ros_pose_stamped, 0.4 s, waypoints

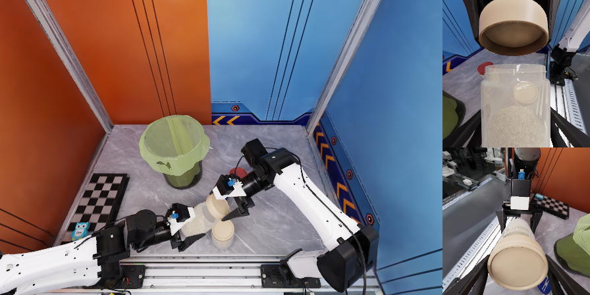R 149 -60 277, -30 79 -53, 90 41 11, 83. L 125 13 201, 37 -86 -35, -93 -37 -8, 83. Camera -117 -61 868, 64 -1 -77, 0 -100 0
right_pose: {position: {x: 0.1487, y: -0.0595, z: 0.2772}, orientation: {x: -0.451, y: -0.750, z: -0.299, w: 0.380}}
right_gripper: {position: 0.0828}
left_pose: {position: {x: 0.1253, y: 0.0126, z: 0.2011}, orientation: {x: 0.666, y: -0.481, z: 0.490, w: 0.291}}
left_gripper: {position: 0.0834}

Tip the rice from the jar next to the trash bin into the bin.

right_pose: {position: {x: 0.1492, y: -0.0593, z: 0.2773}, orientation: {x: -0.450, y: -0.751, z: -0.301, w: 0.379}}
right_gripper: {position: 0.0727}
left_pose: {position: {x: 0.1464, y: 0.0344, z: 0.2197}, orientation: {x: 0.680, y: -0.496, z: 0.489, w: 0.230}}
left_gripper: {position: 0.0730}
